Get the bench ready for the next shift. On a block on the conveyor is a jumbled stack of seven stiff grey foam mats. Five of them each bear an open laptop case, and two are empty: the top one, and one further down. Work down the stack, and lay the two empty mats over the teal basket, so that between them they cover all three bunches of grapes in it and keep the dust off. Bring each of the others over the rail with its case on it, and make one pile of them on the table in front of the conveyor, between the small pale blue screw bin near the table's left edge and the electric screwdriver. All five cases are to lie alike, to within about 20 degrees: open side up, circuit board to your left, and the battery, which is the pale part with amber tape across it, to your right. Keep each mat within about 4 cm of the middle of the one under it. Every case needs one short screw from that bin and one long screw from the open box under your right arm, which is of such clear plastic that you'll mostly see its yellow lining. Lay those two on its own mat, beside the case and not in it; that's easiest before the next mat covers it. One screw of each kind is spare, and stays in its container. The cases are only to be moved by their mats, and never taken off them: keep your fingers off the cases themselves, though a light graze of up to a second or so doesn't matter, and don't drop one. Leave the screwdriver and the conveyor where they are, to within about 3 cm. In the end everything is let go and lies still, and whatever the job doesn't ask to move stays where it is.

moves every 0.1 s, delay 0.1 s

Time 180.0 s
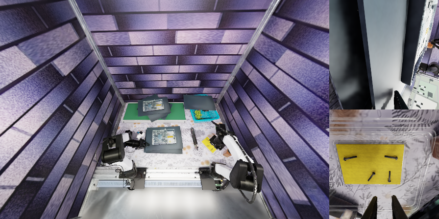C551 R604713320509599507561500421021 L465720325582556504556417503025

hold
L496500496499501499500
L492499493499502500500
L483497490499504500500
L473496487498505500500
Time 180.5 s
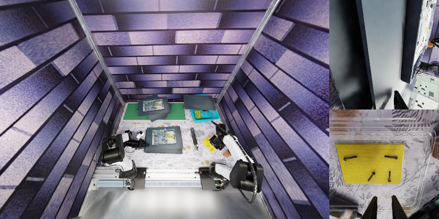C551 R604713320509599507561500421021 L463719324582557504557418501025

L467493489491499503500
L466489490485494506500
L469485491482490510500
L471482493482487514500
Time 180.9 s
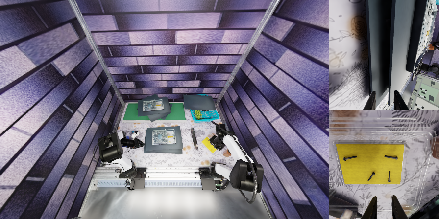C551 R604713320509599507561500421021 L453717325579560506560420507025

L472481493482486516500
L471483494481485517500
L469487494480483516500
L468490494479482516500
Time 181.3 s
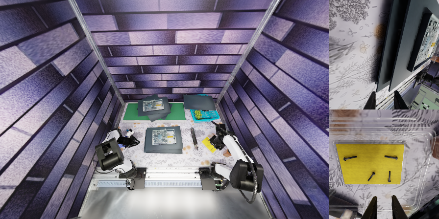C551 R604713320509599507561500421021 L442710327565575510571435525025

L467491495480482517494
L465492496481482518494
L463494497482482518495
L462495497482482518500
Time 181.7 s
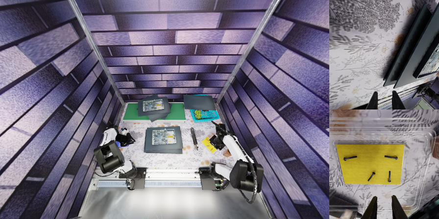C551 R604713320509599507561500421021 L434707328552585509575450542020

L461497497483482519500
L461500497482481519500
L460504497482481519500
L459507499482481518500
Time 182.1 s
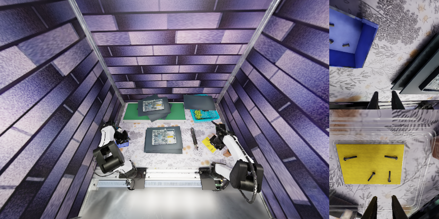C551 R604713320509599507561500421021 L422705330532595505574472561019

L460509499483481518500
L464510500484483517500
L469509499487485515500
L474510500489488513500
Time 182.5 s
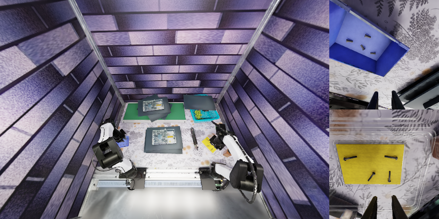C551 R604713320509599507561500421021 L414706331519598497567489573019

L478511500492491511500
L481511500493493509500
L483510501494494508500
L484510501494495507500
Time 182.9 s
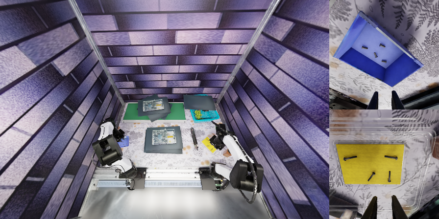C551 R604713320509599507561500421021 L409709331512599493561499579019

L485509502494495507500
L485509502495495507500
L487508501495496507500
L489506500496497506500
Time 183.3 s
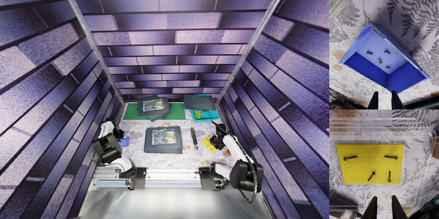C551 R604713320509599507561500421021 L406711332508599490558504582019

L491505500497498504500
L492504499497498503500
L493504499497499503500
L494504499497499503500
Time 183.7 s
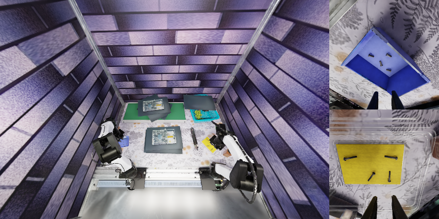C551 R604713320509599507561500421021 L406711332507599490557505582019

L494504499497499503500
L494503499497499502500
L496501500
L498500500
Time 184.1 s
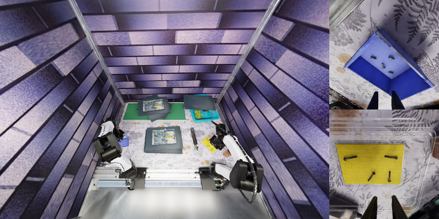C551 R604713320509599507561500421021 L404712332505599487556508582019

hold
hold
hold
hold
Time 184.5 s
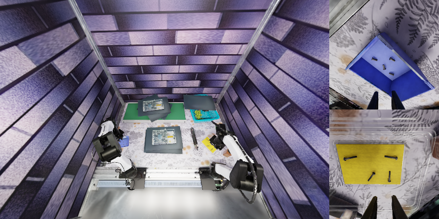C551 R604713320509599507561500421021 L404712332504599487556509583019

R501504499 L500504500501500500500
R501507498501501500500 L499509501502500501500
R502515498502502500500 L500517500
R502520498503502500500 L501524498501501500500
R503525501503502499500 L502528496
R503527504504501499500 L501530497
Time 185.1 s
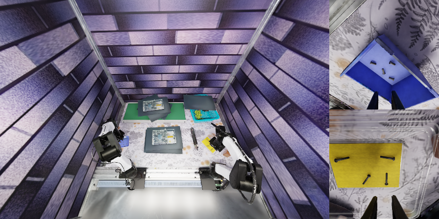C551 R604719317509599506560499420021 L404717331504599488556508583019

R503526506503501500500 L502530497
R503525505 L501528497
R502519503500500500500 L502521496500502500500
R500514500500500500500 L502515495
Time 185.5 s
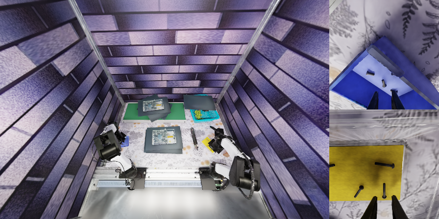C551 R605727317510599506558500419021 L405725330504599487556508583019

R500508500 L502509496
R499505500 L502506497
R499503500 L501504497
R499503500 L501504497
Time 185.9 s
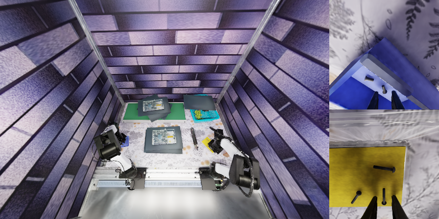C551 R605728317510599507558500419021 L405726330503599488556508583019

R500506502 L501508498
R501510505501499500500 L500512500500501500500
R500511501500500500500 L501513498
R499511497499500501500 L502511496499501499500
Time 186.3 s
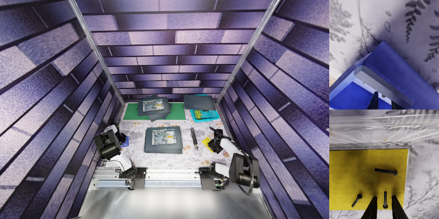C551 R605729318510599507558500419021 L405728330503599488556508582019

R499508497499500501479 L502507496499501499481
R499507497499500501479 L502507496499501499481
R498508496498500501492 L502506494498501499494
R498508495 L502506494
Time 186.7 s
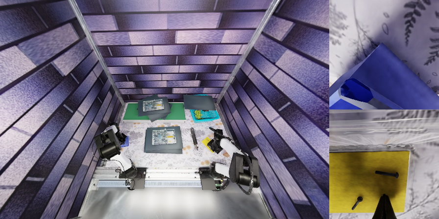C551 R605730318510599508558501419002 L405728330503599489556508583005

R498508495 L502506494
R498508495 L502506494
R497501492497500501499 L503499493497501498496
R496494489495500502499 L504492492496501498496
R495480489496500502499 L503478495496501498496
